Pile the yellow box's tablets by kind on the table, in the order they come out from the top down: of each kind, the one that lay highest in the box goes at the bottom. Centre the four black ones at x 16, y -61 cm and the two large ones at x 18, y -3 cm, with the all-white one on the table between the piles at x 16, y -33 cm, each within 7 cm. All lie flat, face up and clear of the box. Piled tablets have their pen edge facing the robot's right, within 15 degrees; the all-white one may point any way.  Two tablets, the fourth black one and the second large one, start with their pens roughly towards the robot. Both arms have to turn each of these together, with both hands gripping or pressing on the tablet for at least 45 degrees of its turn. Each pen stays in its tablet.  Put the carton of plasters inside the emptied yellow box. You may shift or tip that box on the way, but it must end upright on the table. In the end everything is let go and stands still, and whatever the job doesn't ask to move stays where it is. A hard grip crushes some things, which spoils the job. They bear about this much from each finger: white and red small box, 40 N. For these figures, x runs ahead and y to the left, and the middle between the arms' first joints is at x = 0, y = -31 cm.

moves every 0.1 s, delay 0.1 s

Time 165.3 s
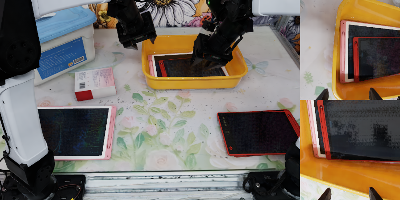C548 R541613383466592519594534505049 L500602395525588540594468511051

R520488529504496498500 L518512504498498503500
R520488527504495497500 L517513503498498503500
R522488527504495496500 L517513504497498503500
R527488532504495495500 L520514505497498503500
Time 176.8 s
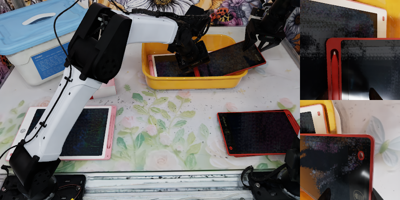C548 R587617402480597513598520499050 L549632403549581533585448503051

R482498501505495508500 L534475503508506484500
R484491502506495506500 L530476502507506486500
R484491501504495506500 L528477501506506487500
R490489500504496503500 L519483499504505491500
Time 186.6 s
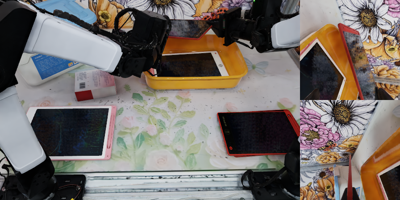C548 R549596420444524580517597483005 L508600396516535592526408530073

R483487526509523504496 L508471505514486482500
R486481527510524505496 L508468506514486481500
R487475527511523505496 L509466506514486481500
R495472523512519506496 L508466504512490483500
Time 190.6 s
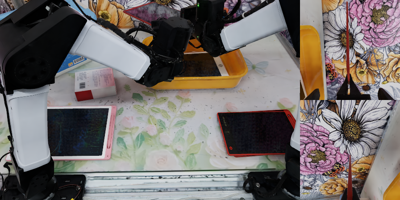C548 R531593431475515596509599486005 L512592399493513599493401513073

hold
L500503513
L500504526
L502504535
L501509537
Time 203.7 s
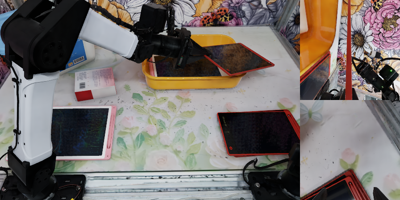C548 R615611351510587548590513458059 L547601376596526496526405515005

R510520475485469493500 L506493451498522507497
R511520475485469493500 L505492451498521506497
R512521476486470493500 L503492450498521506497
R512521476486471493500 L501495449497521507497
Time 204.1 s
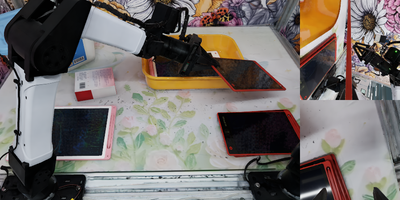C548 R621617343506593536598502479059 L551601364592532479535407510005

R507525481489476494500 L500496449496522508497
R503530484491481496500 L500497449496522507497
R497537489494487498500 L501502453495520507497
R494542492496491500500 L500511455493518509497
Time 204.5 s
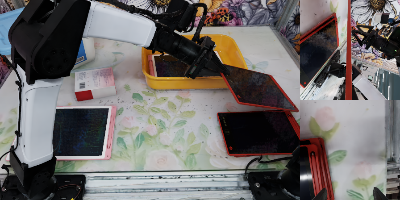C548 R623624338505596529600496496059 L555598353586537464540408502005

R494539497498494500500 L503520466492514509497
R495534500499496499500 L505525475492510509497
R497524501500497499500 L507526483493507507497
R497516501 L509524487493505506497
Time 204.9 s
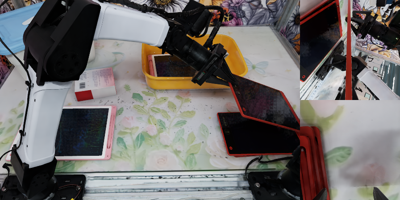C548 R622634336504596527600496499059 L559603347579541455546411500005

R497510501 L505516489495504504497
R496509499 L506514490495503504497
R493510497498497502500 L506512492496502504497
R492510496497497503500 L505511493496501504497
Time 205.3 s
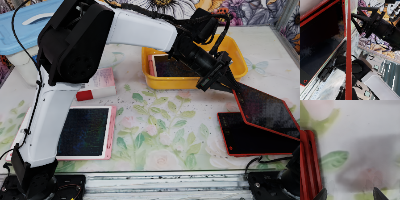C548 R623634338506596529600494499059 L562606346578542453547412499005

R492510496497498503500 L505512493495501504497
R493508496498498502500 L505511493495501503497
R495504498 L506511494496501503497
R498501499 L506510494496501503497
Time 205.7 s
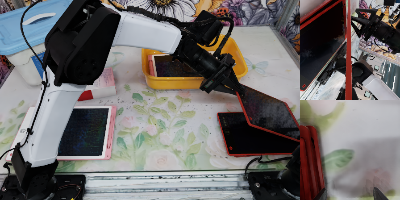C548 R621636336503596527600496500059 L564608346578542453548412500005

L506509494496501503497
L506509494496501502497
L503508494496501502497
L501508494496502503497
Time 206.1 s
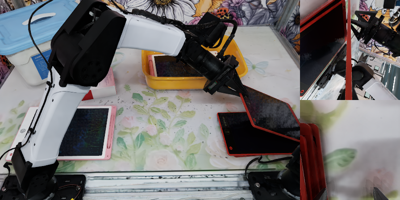C548 R621636336503596527600496501059 L567609345578542453548412500005

L499506494496502503497
L498506494496502503497
L496506493496502503497
L496507493496502503497
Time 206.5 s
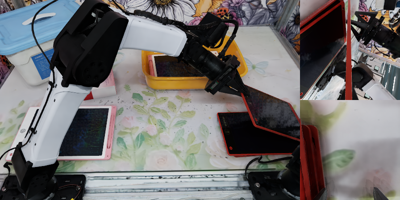C548 R621636337504596527600495501059 L567609346578542454548412500005

L496507493496502503497
L497505493496502502497
L498503495497501501497
L498502496
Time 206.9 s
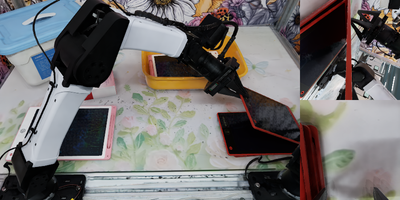C548 R621636337504596527600495501059 L567610345577543452549413501005

L498502497
L498502498
L498502498
L498502499
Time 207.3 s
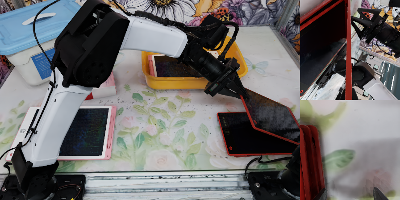C548 R621636337504596527600495501059 L567610344576542451549413502005

L499502499
hold
hold
hold
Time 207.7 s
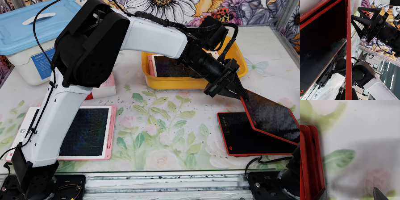C548 R621636337504596527600495501059 L567610344577542451549413502005

hold
hold
L502500500500500503540
L504500501500500504540
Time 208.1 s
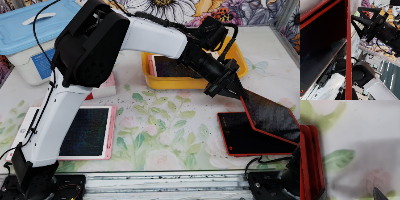C548 R621636337504596527600495501059 L566611344576542451549413503016

L507499502501500504533
L511499504502499503508
L509502505505495503500
L508505506507492504500
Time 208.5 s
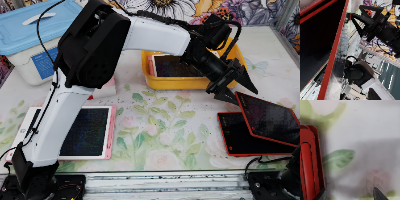C548 R621636337504596527600495501059 L568610343575544450553415504049

L505507509512485503500
L503503512516480502500
L503494515520476499500
L508479521524475496500
